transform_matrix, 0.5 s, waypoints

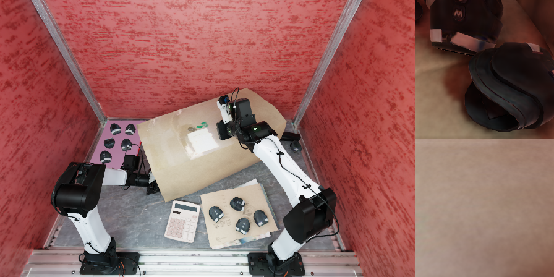R 428 -107 295, 71 33 -62, 42 -91 -1, 0. L 315 131 29, 14 -87 -47, -99 -16 0, 36. Camera -122 -45 878, 64 -1 -77, 0 -100 1
right matrix: 0.562 0.418 0.714 0.428 0.253 -0.908 0.333 -0.107 0.788 -0.007 -0.616 0.295; gripper: 0.000
left matrix: 0.073 -0.987 0.140 0.315 -0.463 -0.158 -0.872 0.131 0.883 -0.001 -0.469 0.029; gripper: 0.036

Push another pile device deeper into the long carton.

right matrix: 0.596 0.418 0.686 0.426 0.271 -0.909 0.318 -0.107 0.756 -0.003 -0.654 0.282
left matrix: 0.078 -0.991 0.111 0.312 -0.448 -0.134 -0.884 0.133 0.891 0.019 -0.454 0.026; gripper: 0.035
